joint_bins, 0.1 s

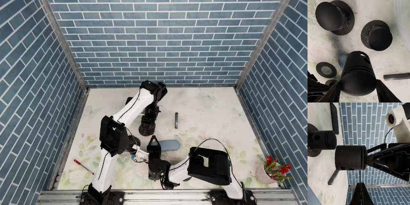R joints 77 122 52 72 76 -93, 254 60 140, 100 1 0, 0 2 100, 2. L joints -35 126 127 -95 0 -109, 329 79 163, -7 5 -100, 96 -26 -8, 56. Camera -130 62 889, 64 0 -77, -1 -100 0

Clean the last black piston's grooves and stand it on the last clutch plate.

128 128 128 128 128 128 0 128 128 129 128 128 128 42
